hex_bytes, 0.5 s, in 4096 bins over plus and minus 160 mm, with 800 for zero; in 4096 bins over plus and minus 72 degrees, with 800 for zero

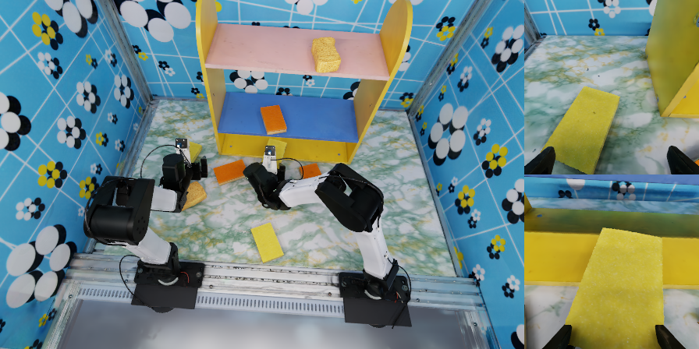R 39 818 559, 9 42 90, 100 -3 -9, 61. L -243 792 566, 2 41 91, 100 1 -3, 94. Camera 871, 1 85 53, 100 -1 0

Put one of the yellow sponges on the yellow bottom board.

7F080080C7FD8007FF662800800800800800800000
